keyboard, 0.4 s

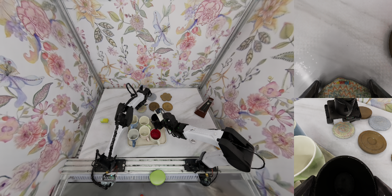R 79 695 363, -51 57 64, 78 0 62, 94. L -88 779 555, -32 91 26, 62 0 78, 77. Camera 793, 0 77 64, 100 0 0

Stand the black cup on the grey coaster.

R> f1
